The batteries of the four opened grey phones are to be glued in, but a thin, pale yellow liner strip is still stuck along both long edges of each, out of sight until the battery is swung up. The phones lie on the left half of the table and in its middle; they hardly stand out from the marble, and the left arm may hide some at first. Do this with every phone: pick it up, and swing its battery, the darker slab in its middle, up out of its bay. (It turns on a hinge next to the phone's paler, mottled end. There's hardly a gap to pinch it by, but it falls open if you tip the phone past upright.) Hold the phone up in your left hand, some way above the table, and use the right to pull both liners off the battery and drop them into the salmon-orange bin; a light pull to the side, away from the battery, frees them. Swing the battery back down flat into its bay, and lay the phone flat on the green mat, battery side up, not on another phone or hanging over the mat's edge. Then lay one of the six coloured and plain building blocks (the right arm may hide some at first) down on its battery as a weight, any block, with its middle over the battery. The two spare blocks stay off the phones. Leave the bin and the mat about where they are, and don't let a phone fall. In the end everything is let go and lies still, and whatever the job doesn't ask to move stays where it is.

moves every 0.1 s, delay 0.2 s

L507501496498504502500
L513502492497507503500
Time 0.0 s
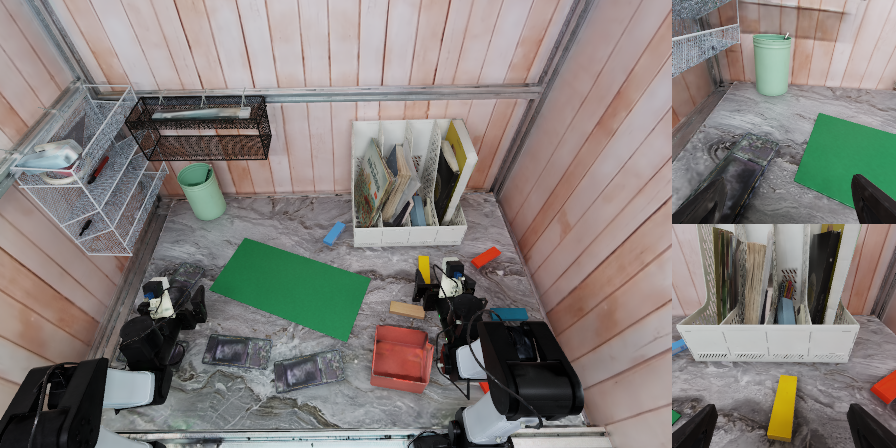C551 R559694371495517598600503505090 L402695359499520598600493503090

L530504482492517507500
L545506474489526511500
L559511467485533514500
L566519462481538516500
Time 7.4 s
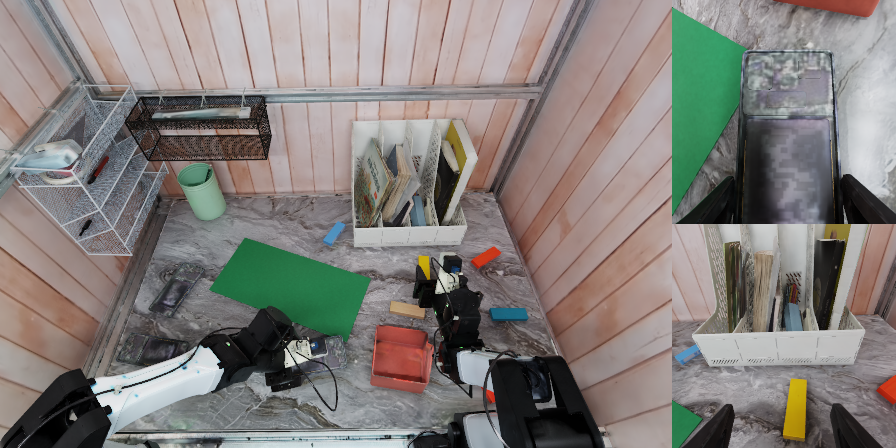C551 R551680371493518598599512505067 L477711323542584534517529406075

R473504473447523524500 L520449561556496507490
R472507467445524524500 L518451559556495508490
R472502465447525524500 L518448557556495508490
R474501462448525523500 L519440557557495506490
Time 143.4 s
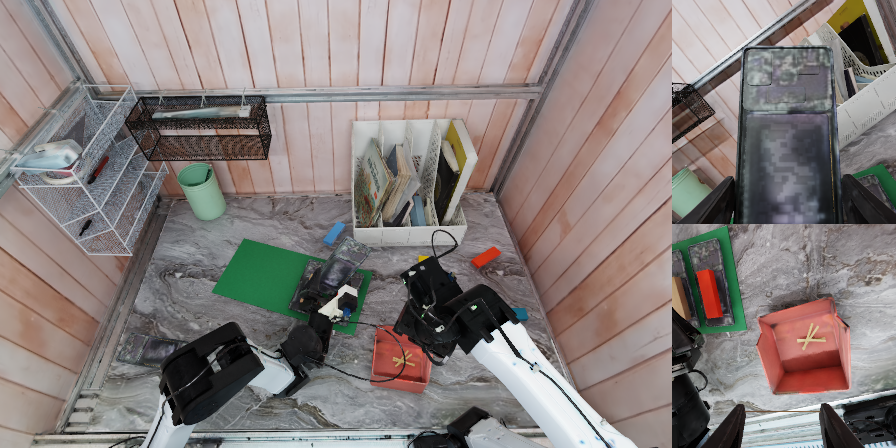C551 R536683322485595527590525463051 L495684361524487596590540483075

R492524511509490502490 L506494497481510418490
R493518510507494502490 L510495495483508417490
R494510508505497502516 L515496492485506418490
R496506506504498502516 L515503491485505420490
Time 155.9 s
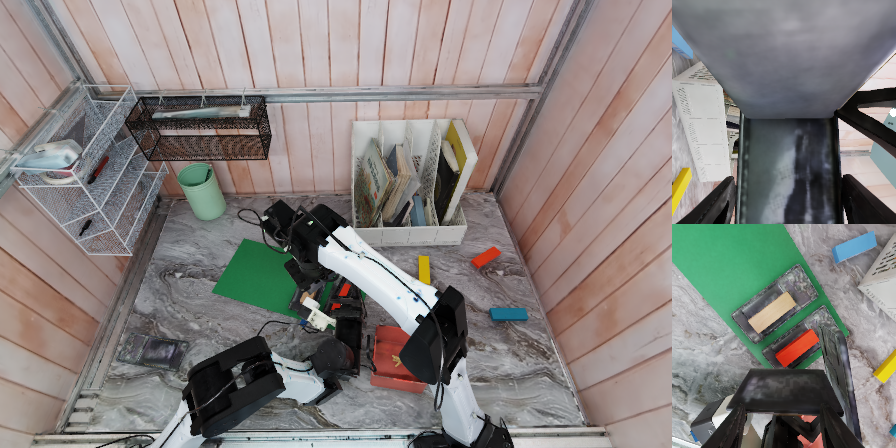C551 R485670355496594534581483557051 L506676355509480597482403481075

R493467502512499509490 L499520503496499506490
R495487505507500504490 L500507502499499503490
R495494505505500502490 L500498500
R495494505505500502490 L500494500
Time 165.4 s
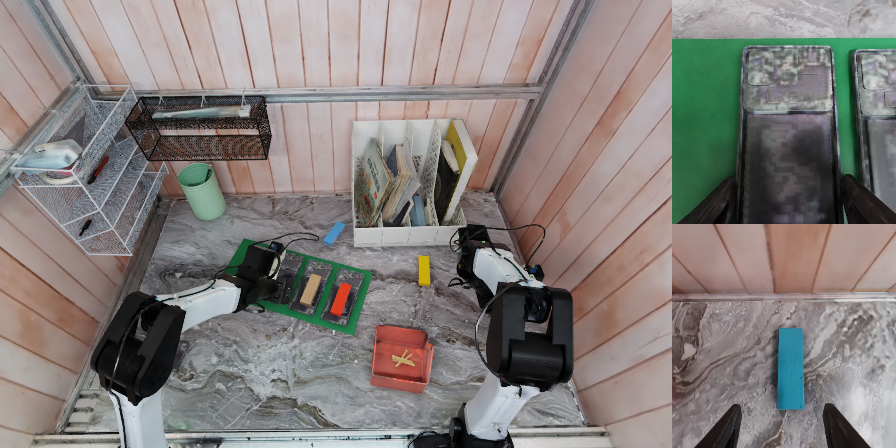C551 R600705354563578500500500400056 L455720376517583554595500470075

R501499499
hold
hold
hold
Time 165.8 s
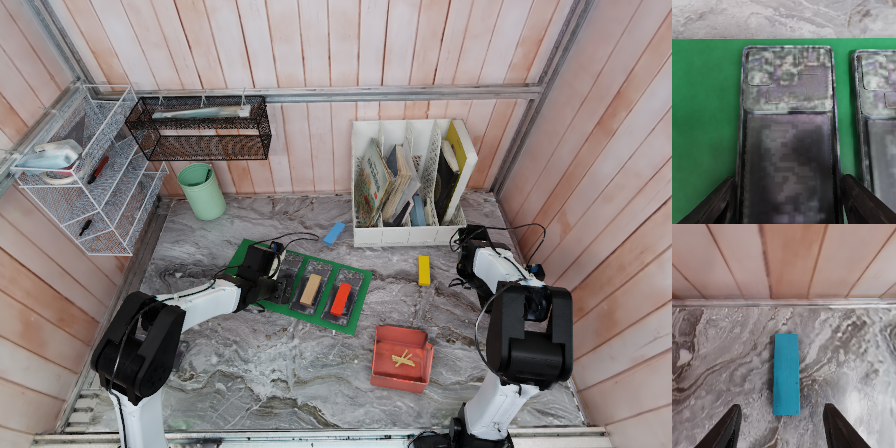C551 R601704354565576498499498400056 L455720376517583554595500470075

hold
R501506500 L499500499500500500514
R502512500 L499500499500500500509
R504522499 L499500499500500500507
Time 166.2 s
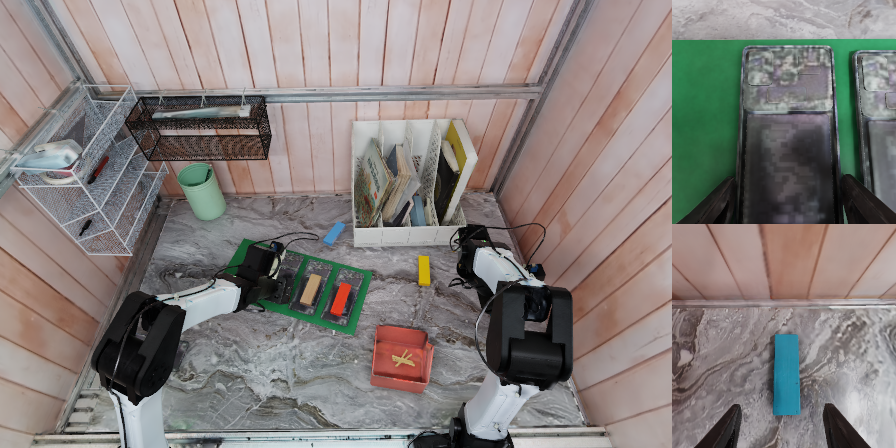C551 R601704354565576498499498400056 L455720376517583554595500470076

R504529498
R504531496
R503523499
R502519501
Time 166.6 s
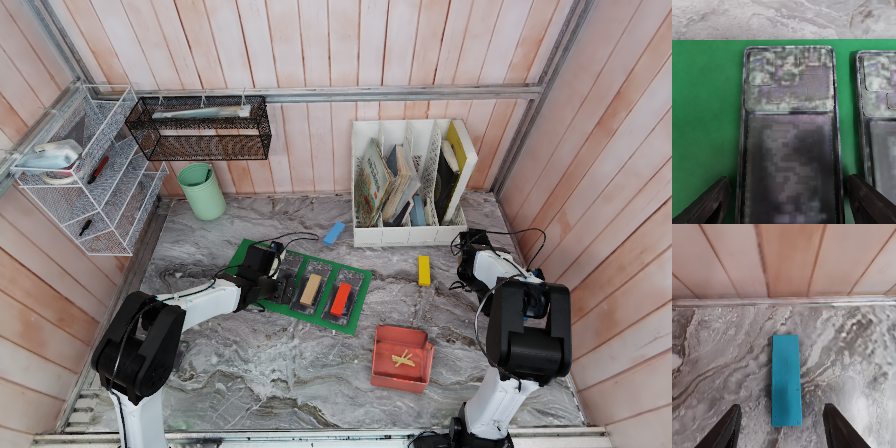C551 R602710353565576497497498400056 L455720376516583554595501470084

R501517501
R500518499
R499517498
R499515499
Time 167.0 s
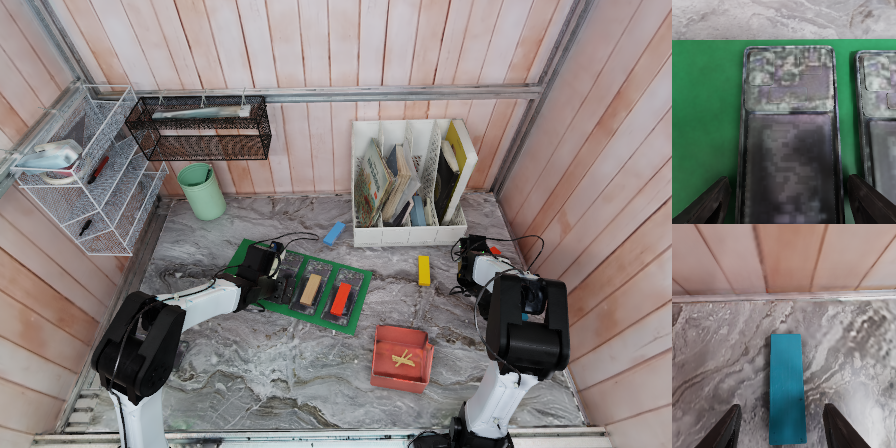C551 R603715353565576498497499400056 L455720376516583554595501470084

R499512498
R499513497
R499514497
R498513497
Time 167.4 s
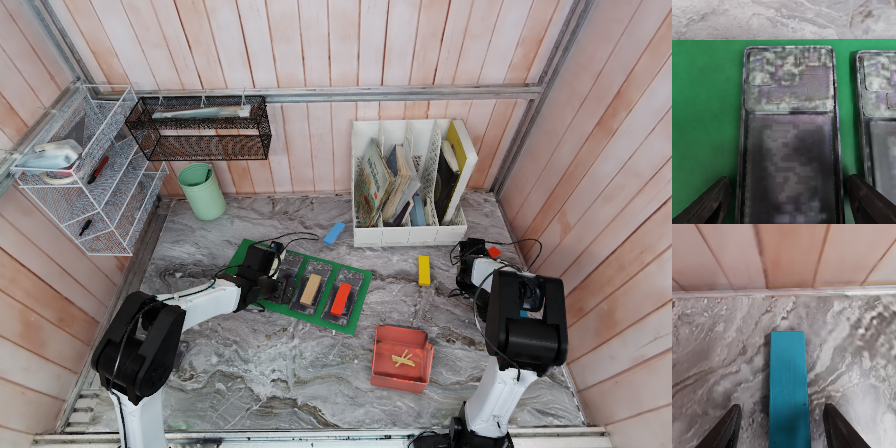C551 R604717354565576498497500400056 L455720376516583554595501470084

R498511497
R498508496
R498506496
R498506495498498501500
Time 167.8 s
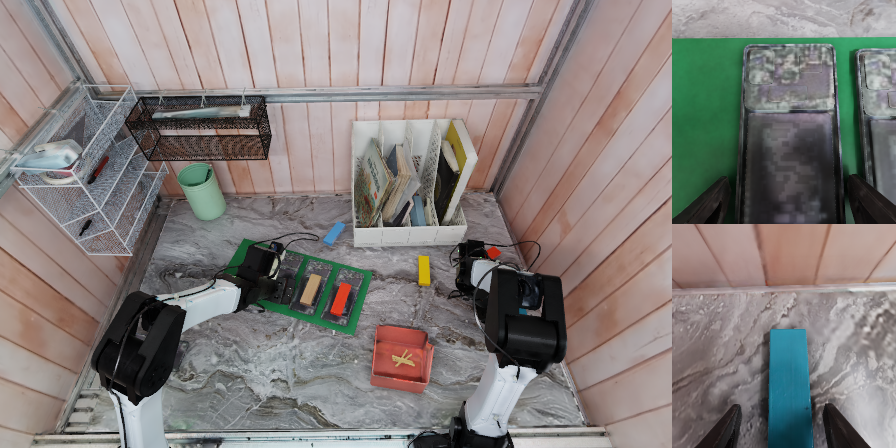C551 R604719354565576499497500400056 L455721376516583554595501470084

R498506496498498501500
R498505496
R498503499
R499502500
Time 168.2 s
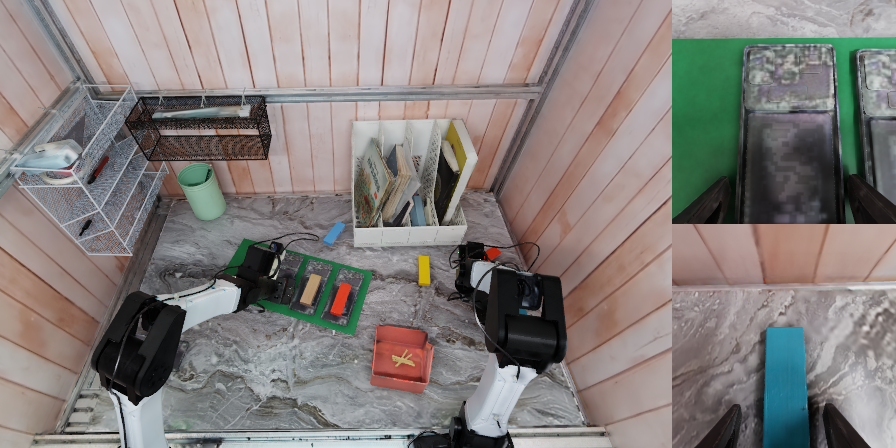C551 R604720353565576498498499400056 L455721376516583554595501470084

hold
hold
hold
hold
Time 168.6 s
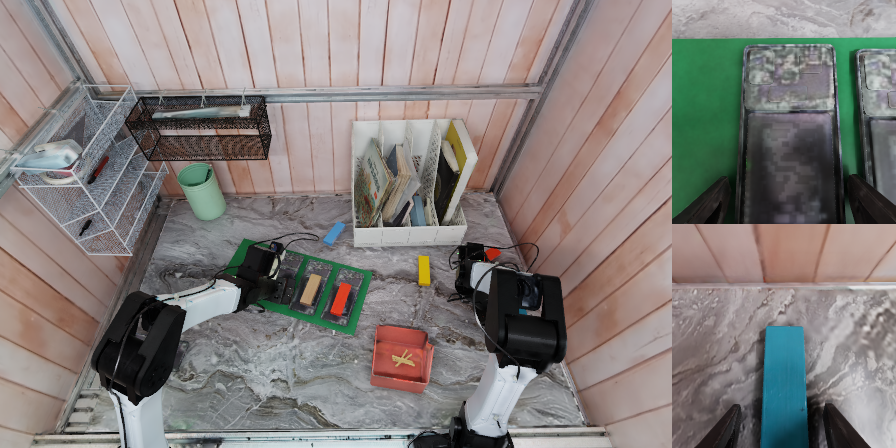C551 R604720353565576498499499400056 L455721376516583554595501470084

R499501500500500501460
R499501500500500501460
R499500500500500501477
R499500499500500501485
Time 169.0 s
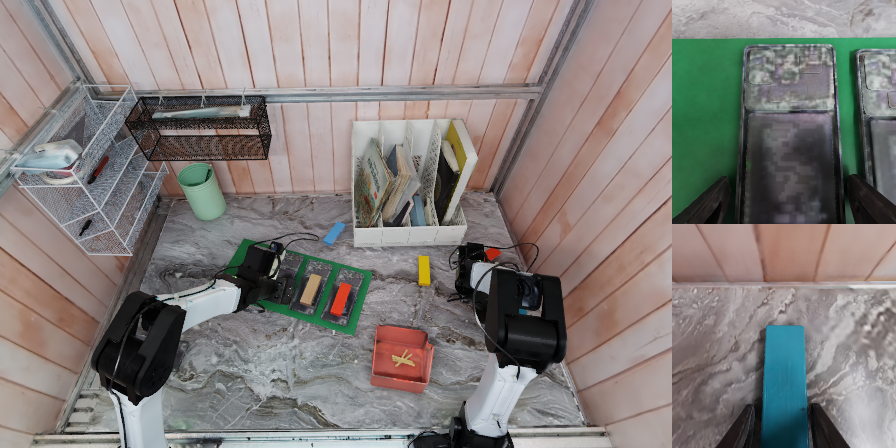C551 R603720353565576499499499400030 L455721376516583554595501470084

R499500500500500501485
R499500500500500501485
R498492500500499501490 L500492499
R497483500500497501490 L500484499
R491463501500492501490 L499466499500499500500
R486443503501488500490 L498449500500498500500
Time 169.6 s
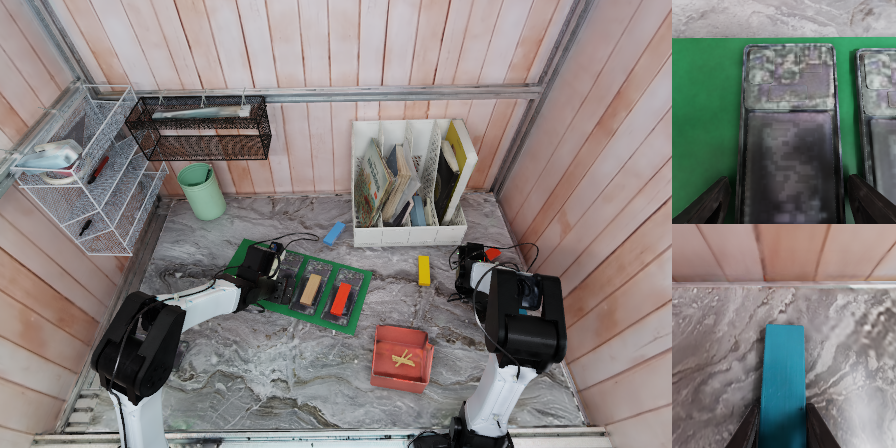C551 R603720353564577498500498400030 L454720376516583553595501470084

R467441508502483499490 L486450494501487499505
R448450512502479498490 L473459486502476499505
R428470513500476498490 L457481472499465500500
R421483510499476498490 L447499464497457501500
